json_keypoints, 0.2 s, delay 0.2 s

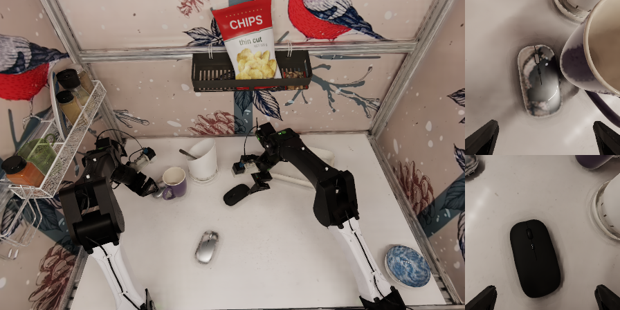R 442 22 77, -10 60 -79, 91 37 16, 87. L 440 376 82, 29 -37 -88, -65 -75 10, 87. Camera -107 62 871, 65 0 -76, -2 -100 -2
{"right": {"points": [454.4, -50.2, 172.3, 393.2, 2.1, 68.6, 490.7, 41.6, 85.7]}, "left": {"points": [405.0, 420.1, 188.3, 405.2, 335.7, 87.7, 474.7, 415.8, 77.1]}}

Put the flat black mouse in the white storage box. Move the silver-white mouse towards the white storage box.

{"right": {"points": [453.1, -48.6, 172.2, 389.2, 3.3, 69.9, 486.6, 43.9, 85.2]}, "left": {"points": [405.1, 419.9, 188.4, 405.2, 335.6, 87.7, 474.6, 415.8, 77.1]}}
